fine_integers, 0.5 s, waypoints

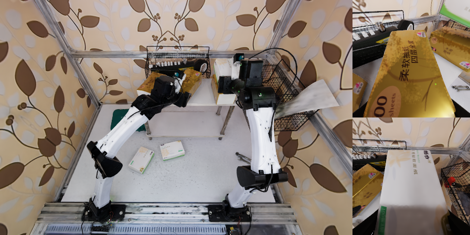R 422 -281 462, 89 3 -45, 4 -100 0, 80. L 442 -81 385, 76 -52 -39, -56 -83 -1, 76. Camera -140 -59 887, 65 1 -76, 0 -100 -1
42204,-28129,46157,-26525,-445,-16390,7954,44187,-8062,38493,22720,-7080,15095,7599

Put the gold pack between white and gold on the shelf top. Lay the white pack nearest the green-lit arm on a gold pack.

42268,-28088,44399,-26216,-411,-16798,9320,44428,-8251,37288,22343,-6892,15470,9099
